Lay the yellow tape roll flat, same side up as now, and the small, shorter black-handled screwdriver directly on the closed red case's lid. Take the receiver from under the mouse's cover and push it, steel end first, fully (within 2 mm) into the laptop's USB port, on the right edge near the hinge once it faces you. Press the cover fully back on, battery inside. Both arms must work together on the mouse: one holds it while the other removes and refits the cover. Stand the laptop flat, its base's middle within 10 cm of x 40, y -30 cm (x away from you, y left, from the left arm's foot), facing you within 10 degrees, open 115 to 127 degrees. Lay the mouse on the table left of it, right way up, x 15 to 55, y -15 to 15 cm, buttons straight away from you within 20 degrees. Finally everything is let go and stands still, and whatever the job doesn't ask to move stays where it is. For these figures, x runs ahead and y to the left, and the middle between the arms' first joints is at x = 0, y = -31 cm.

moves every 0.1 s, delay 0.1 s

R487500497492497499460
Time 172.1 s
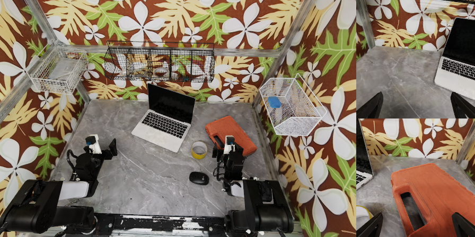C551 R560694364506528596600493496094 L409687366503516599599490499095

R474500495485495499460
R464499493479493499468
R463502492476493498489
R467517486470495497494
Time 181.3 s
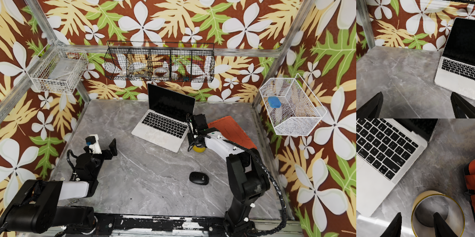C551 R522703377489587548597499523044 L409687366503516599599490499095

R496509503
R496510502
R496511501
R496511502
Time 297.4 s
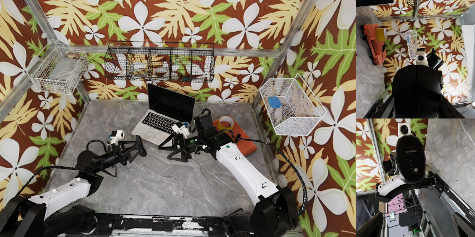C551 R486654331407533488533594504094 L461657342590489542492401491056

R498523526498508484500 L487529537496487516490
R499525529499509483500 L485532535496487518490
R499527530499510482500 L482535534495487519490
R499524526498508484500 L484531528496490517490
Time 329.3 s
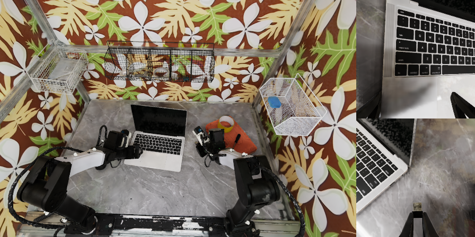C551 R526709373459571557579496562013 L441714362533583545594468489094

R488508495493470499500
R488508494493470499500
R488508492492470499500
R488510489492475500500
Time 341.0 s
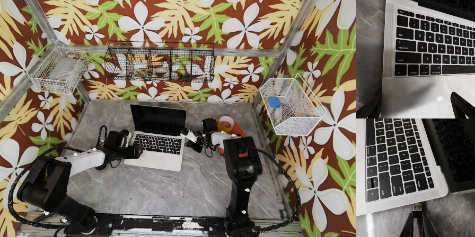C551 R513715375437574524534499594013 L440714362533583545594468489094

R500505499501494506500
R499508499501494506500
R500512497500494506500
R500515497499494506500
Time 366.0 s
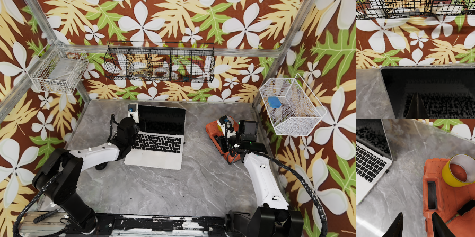C551 R551676360473572564591497541040 L450670397506519598600503493000

R519500503504516501500 L502494506503499498500
R517500504504514501500 L501496504
R515501506504513500500 L500498502
R516503504504513500500
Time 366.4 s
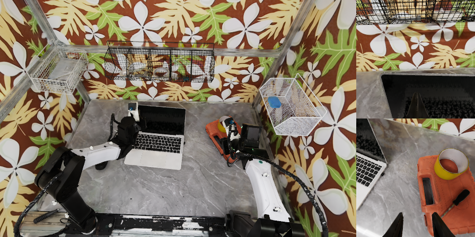C551 R554675358479570568595499530040 L450669398505516599600502494000

R516501503504513500500
R517500504505513500500
R517500504505513500500
R514502505504511500500
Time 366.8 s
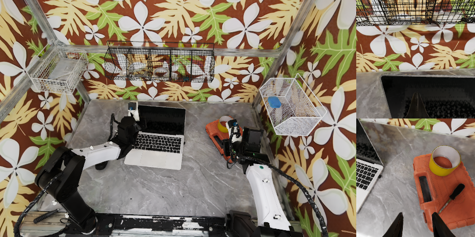C551 R556674356483568571598501522040 L450668399505515599600501494000

R512502507503508499500
R510502509502506498500
R510503509502506498500
R509503509502505498500
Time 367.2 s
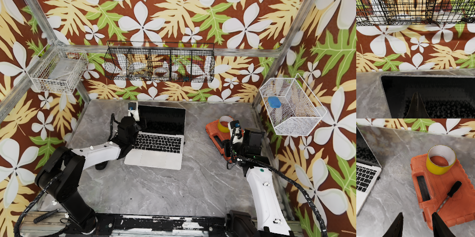C551 R557674356485567573598502518040 L450668399505515599600501494000

R509503509502505498500
R508503508502504498500
R505504505501503499500
R503503503
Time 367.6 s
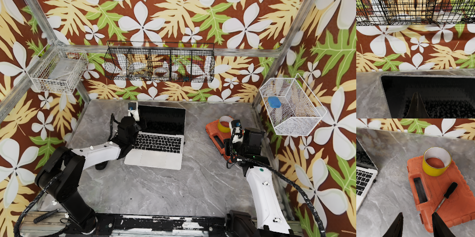C551 R559674357488566574599500515040 L450668399505515599600501494000

R501501501
hold
hold
hold
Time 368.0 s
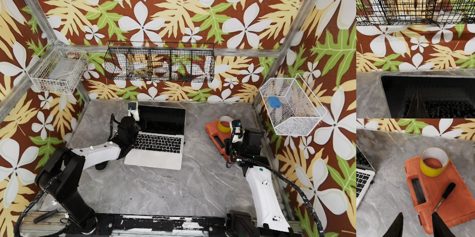C551 R560674358490565575599500514040 L450669399505515599600501494000

hold
L501503510
L502505521
L503507529
L500509532
L499509531
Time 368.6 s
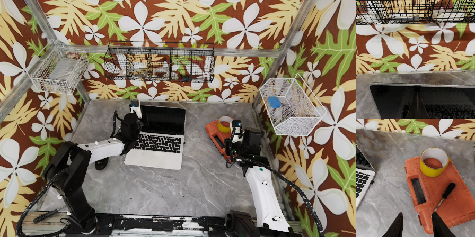C551 R560674358490565575599500514040 L452670405505515599600501494000

L500509531
L500510529
L500511527
L499512523
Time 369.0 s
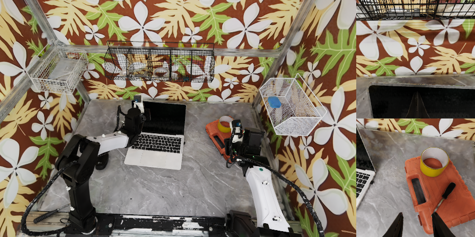C551 R560674358490565575599500514040 L453673415505516599600501495000

L499512521
L498509514
L498505508
L497503503
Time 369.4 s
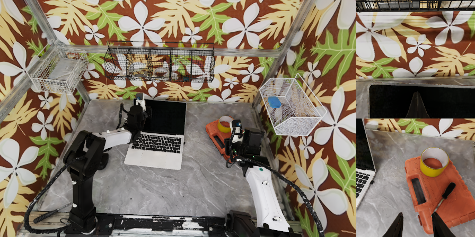C551 R560674358490565575599500514040 L454676421505516599600500495000

L497502502
L497502487
L497502472
L497502457
L498490465
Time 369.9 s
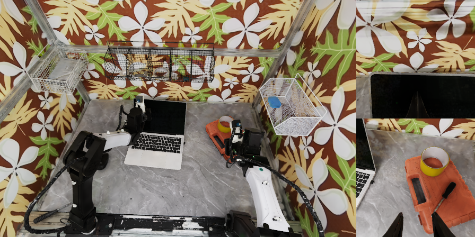C551 R560675358490566575599500514040 L452682417505520598600502494000

L494471467506499498500
L486464467507498497500
L478470459504498498500
L471471461502498498500
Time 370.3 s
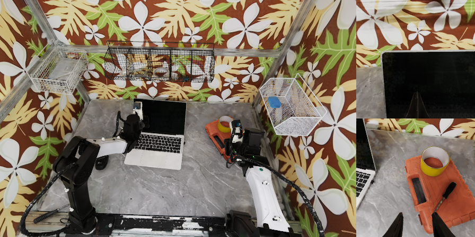C551 R560675358490566575599500514040 L450681406506522597600503493000

L467474466500498499500
L462479469497498499500
L471488478496498500500
L473494477494499500500
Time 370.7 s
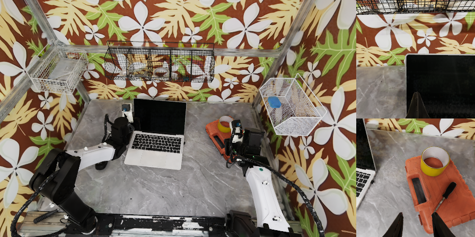C551 R560675358489566575599500514040 L440672397504521598600502496000

L473497474493501500500
L465498468491500500500
L473496475494500500500
L476494475494501500500
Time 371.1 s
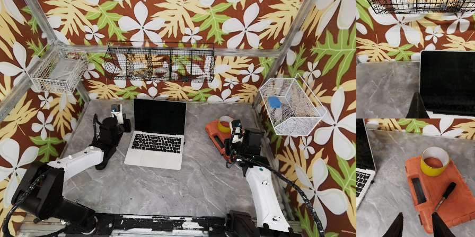C551 R560675358489566575599500514040 L429667391502526597600501498000

L475500473492502500500
L469501469491501501500
L475499474493500501500
L482500477494502501500
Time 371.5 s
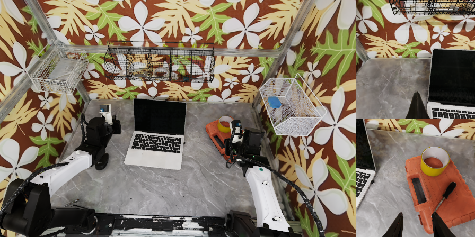C551 R560675358489566575599500514040 L421665386502530595600500498000

L486506479493502502500
L484506480493502502500
L486503481495502502500
L489502483496502501500
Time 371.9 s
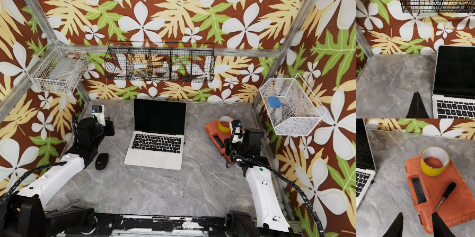C551 R560675358489566575599500514040 L416664382502534594600500498000

L492503485497501501500
L494502486497501501500
L493501487
L492500488
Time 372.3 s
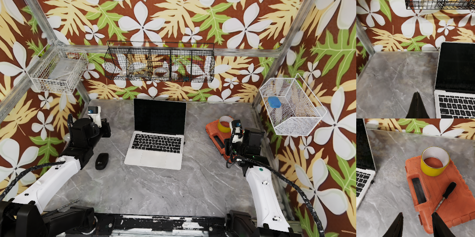C551 R560675358489566575599500514040 L413664379502537593600500498000

L492499488499501501500
L495499490
L498500492
L499500493
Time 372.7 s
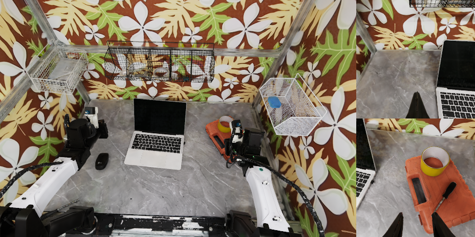C551 R560675358489566575599500514040 L411663378502539592600500498000

L499499494
L499499494
L499498494
L499499495
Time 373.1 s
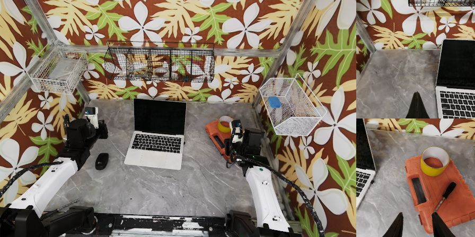C551 R560675358489566575599500514040 L411663377503539592600500497000

L499501497
L499503499
L499503499
hold
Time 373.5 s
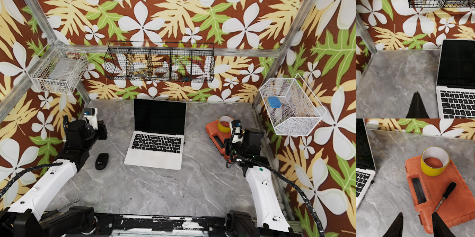C551 R560675358489566575599500514040 L411663376503538592600501497000

hold
hold
hold
hold
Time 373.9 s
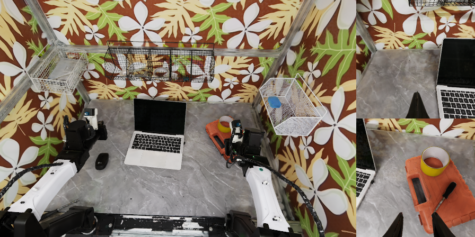C551 R560675358489566575599500514040 L410664376503539592600501497000

hold
hold
hold
hold
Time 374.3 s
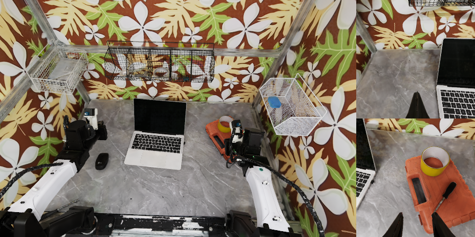C551 R560675358489566575599500514040 L410664376503539592600501497000

hold
hold
hold
hold
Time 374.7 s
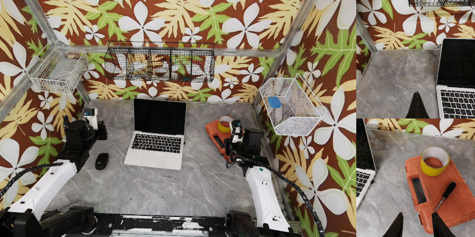C551 R560675358489566575599500514040 L410663376503539592600501497000

hold
hold
hold
hold
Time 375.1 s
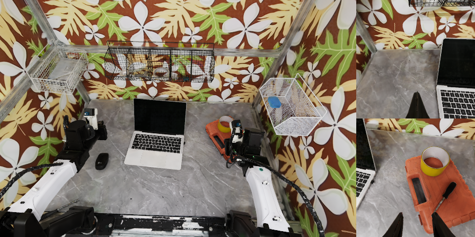C551 R560675358489566575599500514040 L410663376503539592600501497000

done
